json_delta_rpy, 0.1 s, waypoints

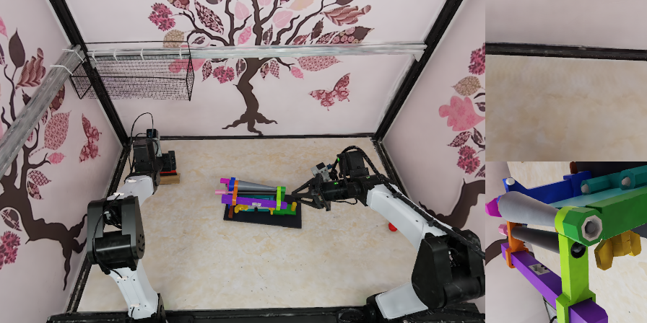R 319 -114 186, 19 84 -51, -22 -47 -85, 20. L 535 349 143, 86 3 -51, 4 -100 0, 72. Camera -126 64 894, 64 -1 -77, -3 -100 0

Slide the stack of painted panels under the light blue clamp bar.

{"right": {"position": {"x": 0.0, "y": 0.2, "z": -0.2}, "rotation": {"roll": -0.4, "pitch": 0.2, "yaw": 0.0}}, "left": {"position": {"x": -2.2, "y": -0.1, "z": -0.9}, "rotation": {"roll": 0.2, "pitch": 0.3, "yaw": 0.0}, "grip": 0.74}}
